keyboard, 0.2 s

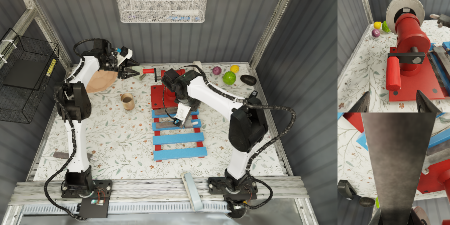R 99 706 500, 28 89 35, -85 6 53, 24. L -160 665 687, 94 32 11, 9 10 -99, 57. Camera 863, -1 84 54, 100 1 0

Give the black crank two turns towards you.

R> a2 w7 x24 L> d17 f6 w1 x15
